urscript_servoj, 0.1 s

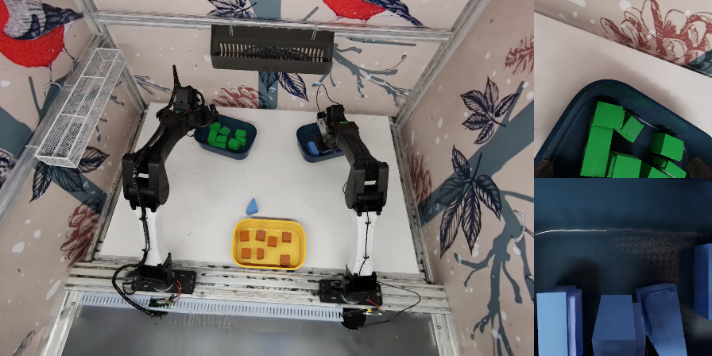R joints 8 135 114 -44 0 -13, 557 -236 50, 42 4 -91, 32 -94 11, 23. L joints -4 124 107 -29 7 -24, 586 239 139, 67 -16 -73, 16 -92 35, 90. Camera -121 -16 978, 48 1 -88, 6 -100 2
servoj([0.1375, 2.3479, 1.9943, -0.7690, -0.0006, -0.2324]) # right
rq_move(189) # right
servoj([-0.0783, 2.1701, 1.8645, -0.5009, 0.1207, -0.4191]) # left
rq_move(2) # left

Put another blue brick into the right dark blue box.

servoj([0.1373, 2.3473, 1.9670, -0.7434, -0.0007, -0.2324]) # right
rq_move(159) # right
rq_move(1) # left
